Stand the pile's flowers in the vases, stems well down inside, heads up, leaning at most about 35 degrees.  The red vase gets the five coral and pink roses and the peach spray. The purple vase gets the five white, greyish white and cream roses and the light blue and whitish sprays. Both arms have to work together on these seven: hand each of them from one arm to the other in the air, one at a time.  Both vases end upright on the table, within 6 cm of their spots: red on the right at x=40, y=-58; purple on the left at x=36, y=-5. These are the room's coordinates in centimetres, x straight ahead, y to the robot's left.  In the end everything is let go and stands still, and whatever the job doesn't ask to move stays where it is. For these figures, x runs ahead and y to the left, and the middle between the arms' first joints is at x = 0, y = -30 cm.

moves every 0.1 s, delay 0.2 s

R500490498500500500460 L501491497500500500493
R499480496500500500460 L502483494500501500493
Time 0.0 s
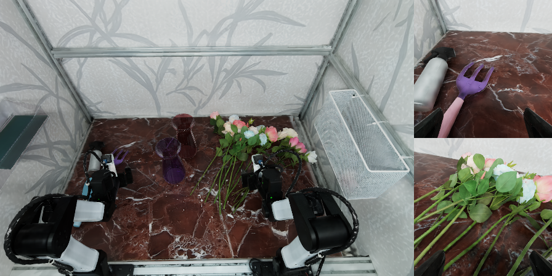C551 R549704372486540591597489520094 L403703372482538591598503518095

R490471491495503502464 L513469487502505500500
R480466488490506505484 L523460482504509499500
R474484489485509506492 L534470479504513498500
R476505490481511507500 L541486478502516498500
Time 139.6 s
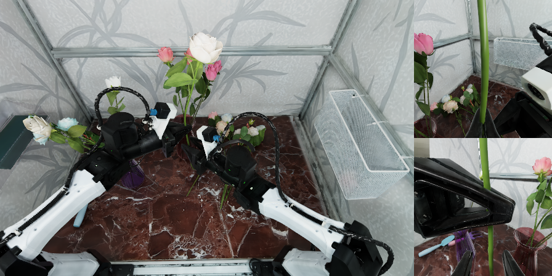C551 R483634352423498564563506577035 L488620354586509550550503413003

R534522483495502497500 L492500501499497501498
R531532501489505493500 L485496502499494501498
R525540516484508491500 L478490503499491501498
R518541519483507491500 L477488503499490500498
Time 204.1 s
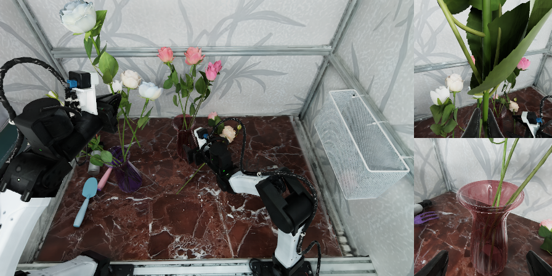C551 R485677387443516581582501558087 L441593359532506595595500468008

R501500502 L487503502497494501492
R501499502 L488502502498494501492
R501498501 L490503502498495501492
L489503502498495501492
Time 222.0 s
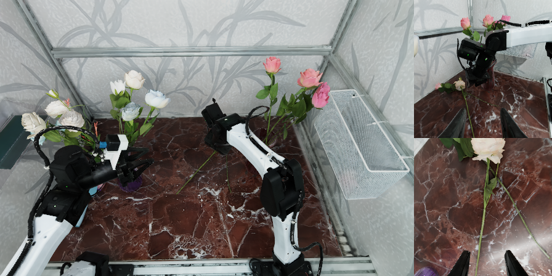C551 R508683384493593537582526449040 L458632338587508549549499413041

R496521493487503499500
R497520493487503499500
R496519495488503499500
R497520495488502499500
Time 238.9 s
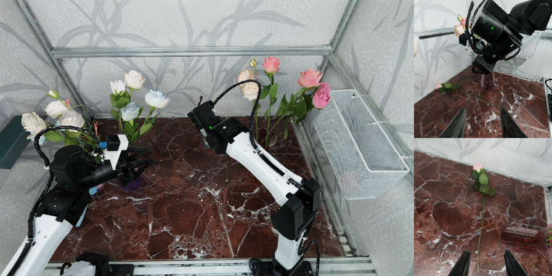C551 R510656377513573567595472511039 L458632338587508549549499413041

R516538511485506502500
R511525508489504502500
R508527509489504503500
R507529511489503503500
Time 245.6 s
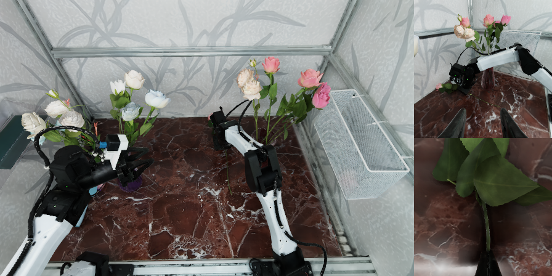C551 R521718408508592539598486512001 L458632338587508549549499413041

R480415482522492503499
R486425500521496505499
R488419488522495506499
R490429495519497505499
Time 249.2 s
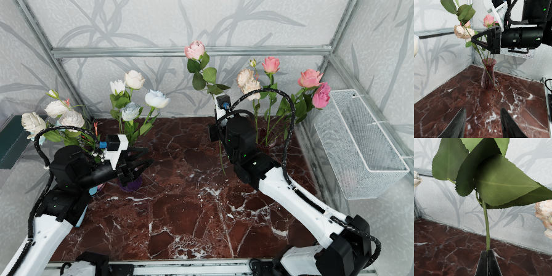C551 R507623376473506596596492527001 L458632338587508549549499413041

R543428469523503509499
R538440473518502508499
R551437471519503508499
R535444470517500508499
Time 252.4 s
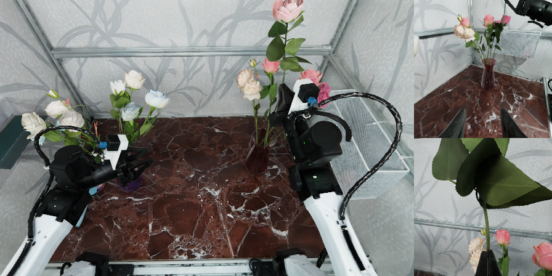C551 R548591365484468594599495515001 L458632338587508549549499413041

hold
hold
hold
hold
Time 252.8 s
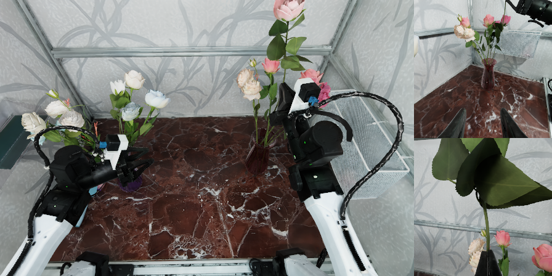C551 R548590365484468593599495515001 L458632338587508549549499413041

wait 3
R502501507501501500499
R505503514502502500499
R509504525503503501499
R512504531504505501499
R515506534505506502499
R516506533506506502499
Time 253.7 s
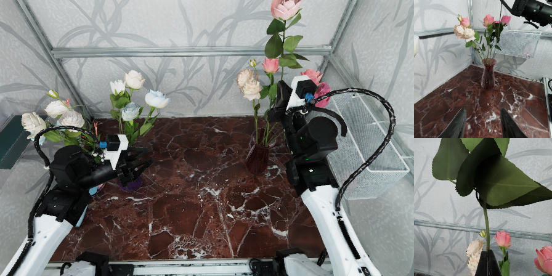C551 R549592370485468593599495514001 L458632338587508549549499413041

R515513523507505502499
R513521513507504502499
R509532504505503502499
R507539501503502501499
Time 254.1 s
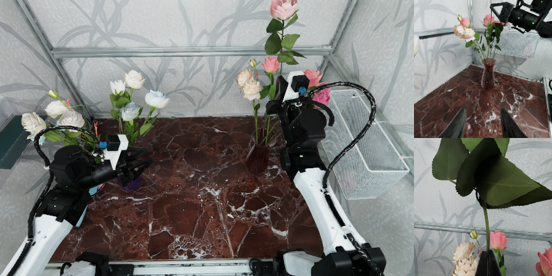C551 R552597382489466593599495510001 L458632338587508549549499413041

R505543501502502501499
R504544500
R502545501501502498499
R500545502500502497499
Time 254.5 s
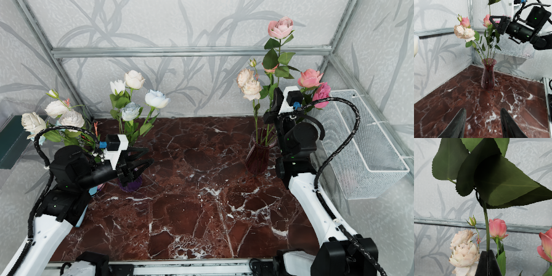C551 R552609382490464593599495509001 L458632338587508549549499413041

R501532501501502497499
R499532501500502495499
R497535501500502493499
R497533501499502494499
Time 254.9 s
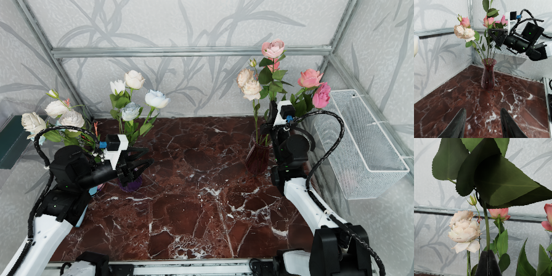C551 R552622384490466594599494508001 L458632338587508549549499413041

R494538502497502492499
R493542503496502490499
R491547503495502489499
R490549504494502489499
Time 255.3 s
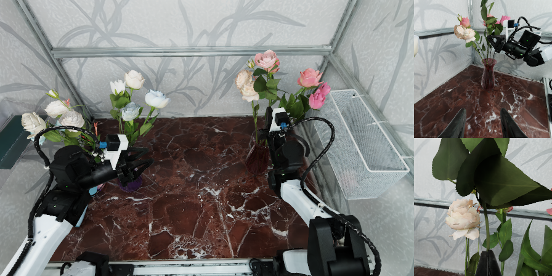C551 R551630384489467594599489508002 L458632338587508549549499413041

R490545503494502489499
R491541502495502489499
R492538501495503490499
R494536500496503491499
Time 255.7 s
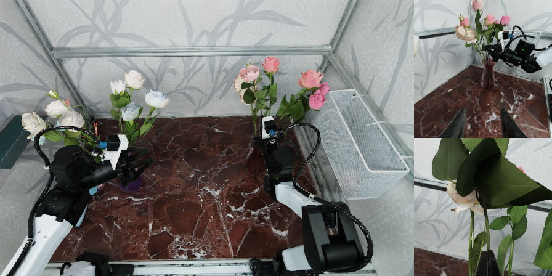C551 R547643386486474595598480509002 L458632338587508549549499413041

R496529499497503492499
R498524498498503494499
R500516497499503496530
R501511496499502497530
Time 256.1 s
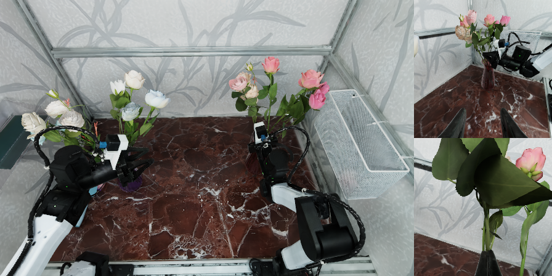C551 R544652388484479597595472510002 L458632338587508549549499413041

R502509496499502498520
R503510497498502498500
R502510497498502498500
R503511497498502499500
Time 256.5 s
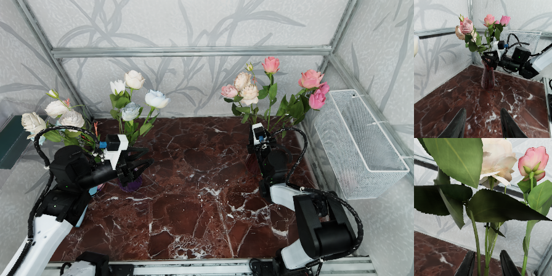C551 R544653388484479596595471509030 L458632338587508549549499413041

R503509489
R504507482
R506506470
R508502462
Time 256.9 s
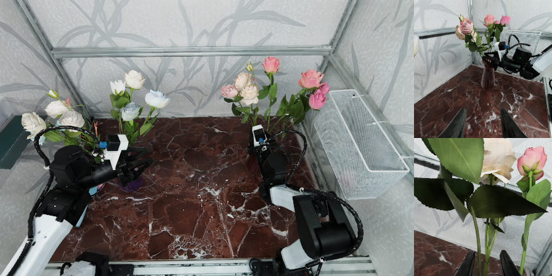C551 R544654386485479596595470508030 L458632338587508549549499413041

R505498471
R505497470
R504502468
R504507472496500499500
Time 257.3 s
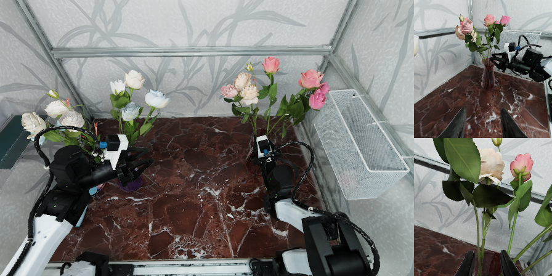C551 R547653375486478596595470507030 L458632338587508549549499413041

R504502470497500499540
R504503472496500499540
R503508473495500499540
R503506477495500499525
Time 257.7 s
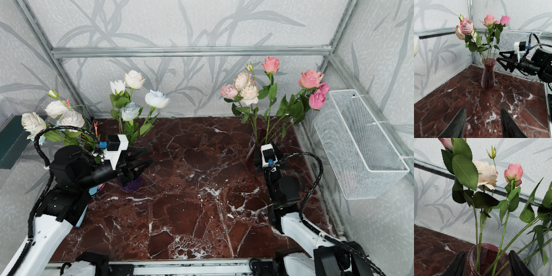C551 R548651364486476596595470507059 L458632338587508549549499413041

R502510483493500499515
R502512486493500499500
R501512489493500499500
R500514492493500499500
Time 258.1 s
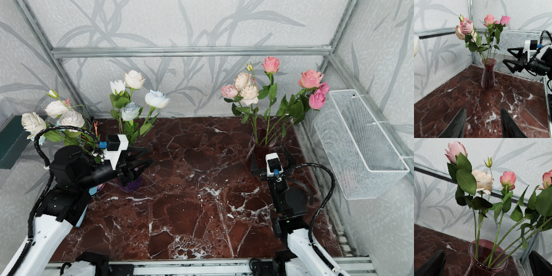C551 R550648355486474596595470506093 L458632338587508549549499413041

R500514496493500499500
R500512497494500499500
R501510496495500499500
R501507494495500499500
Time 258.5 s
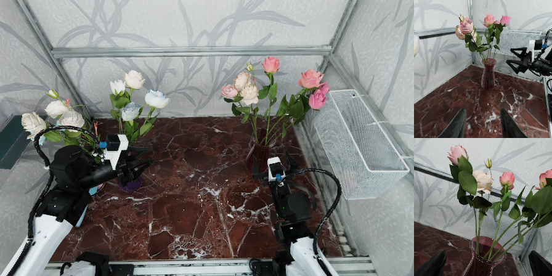C551 R550648352486475596595470507093 L458632338587508549549499413041

R501507493495500499500
R501507495496500499500
R500508498496500499500
R499509501496500499500
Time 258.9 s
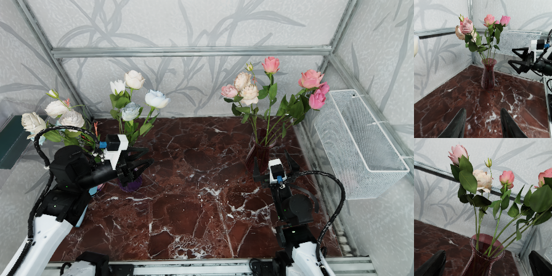C551 R551647349486475596595470506093 L458632338587508549549499413041

R499509502496500499500
R499507501497500499500
R500507501497500499500
R500506501
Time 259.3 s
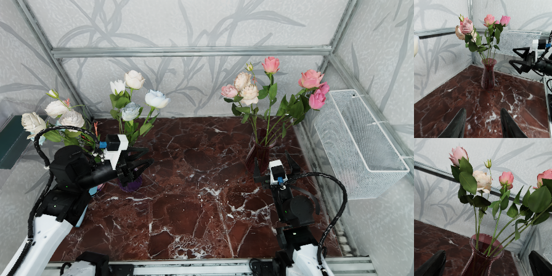C551 R550648349486477596595470507093 L458632338587508549549499413041

R500504500
hold
hold
hold
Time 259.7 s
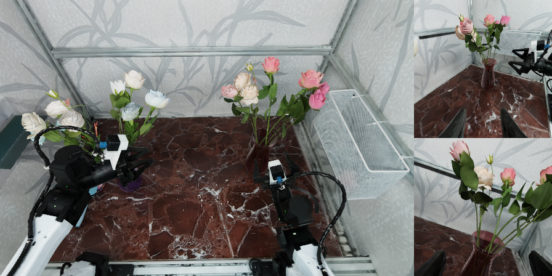C551 R550650349486480597595469508093 L458632338587508549549499413041

hold
hold
hold
hold
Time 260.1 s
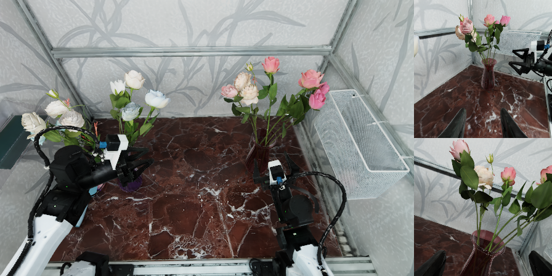C551 R550650349486480597595469508093 L458632338587508549549499413041

hold
hold
hold
hold
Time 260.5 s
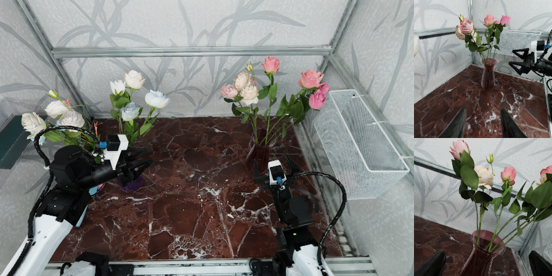C551 R550650349486480597595469508093 L458632338587508549549499413041

hold
hold
hold
hold
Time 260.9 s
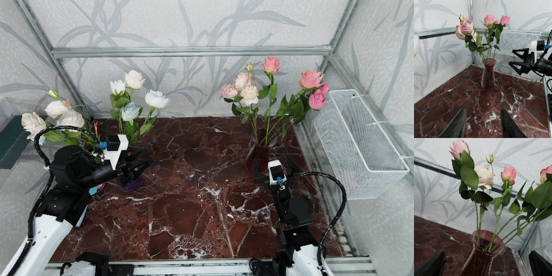C551 R550650349486479597595469508093 L458632338587508549549499413041

done
